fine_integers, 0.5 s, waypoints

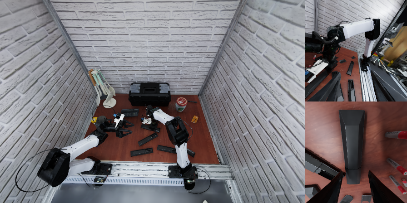R 331 -93 37, 3 5 -100, 97 -24 2, 59. L 208 54 252, -1 -100 -1, -91 0 41, 69. Camera -112 -102 932, 63 2 -77, 3 -100 -1
33142,-9268,3668,-24558,-19263,-832,5897,20792,5433,25235,13832,-9099,8844,6945

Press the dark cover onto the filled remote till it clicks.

32700,-9183,847,-24635,-19095,-407,5987,20801,3383,26351,14211,-8137,8001,7004
